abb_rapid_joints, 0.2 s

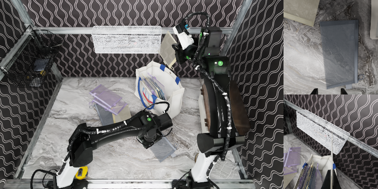R joints 5 104 137 -51 -23 -22, 464 -198 484, 84 47 -29, 53 -81 24, 2. L joints -66 122 110 -68 -3 -97, 196 -106 106, 12 -12 -99, 51 -84 16, 40. Camera -129 -55 885, 63 0 -78, 0 -100 0
T_ROB_R: MoveAbsJ [5.2,103.8,137.3,-51.4,-23.1,-22.1], vmax, fine, tool0;
T_ROB_R: g_MoveTo 2.4;
T_ROB_L: MoveAbsJ [-66.1,122.4,110.4,-68.4,-3.3,-96.9], vmax, fine, tool0;
T_ROB_L: g_MoveTo 39.9;

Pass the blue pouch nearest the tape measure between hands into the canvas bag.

T_ROB_R: MoveAbsJ [5.1,104.3,137.8,-54.2,-23.7,-21.7], vmax, fine, tool0;
T_ROB_R: g_MoveTo 0.0;
T_ROB_L: MoveAbsJ [-64.3,126.9,114.1,-72.9,-2.1,-99.2], vmax, fine, tool0;
